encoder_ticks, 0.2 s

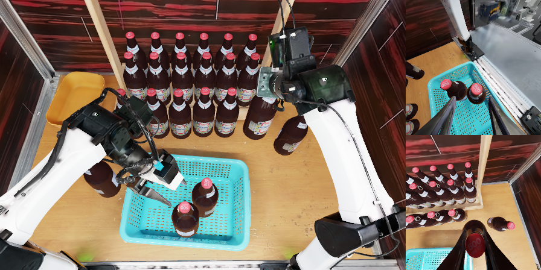R joints 18 101 121 -69 16 18, 426 -208 354, 68 -6 -73, -10 -100 -1, 29. L joints -33 93 92 -86 56 90, 170 31 279, -43 -70 -57, -84 54 -4, 55. Camera -7 -12 867, 48 -4 -88, -1 -100 3
2257,3197,3426,1263,2236,2256,29,1673,3110,3090,1074,2685,3076,55

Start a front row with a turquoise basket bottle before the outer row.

2236,3221,3401,1327,2363,2317,0,1671,3122,3072,1061,2676,3102,56
